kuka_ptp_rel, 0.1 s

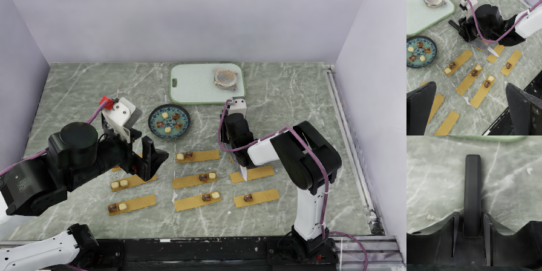R joints 30 112 45 36 21 11, 421 -123 20, 87 10 -48, 12 -99 1, 32. L joints -54 47 69 -41 -9 -11, 167 99 351, 67 -67 -32, -67 -73 13, 88. Camera -179 6 955, 52 -3 -85, -2 -100 3

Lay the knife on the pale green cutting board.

R: PTP_REL {A1 -0.16, A2 -0.61, A3 0.06, A4 -0.54, A5 -0.59, A6 -0.33}
R: GRIP(8.1)
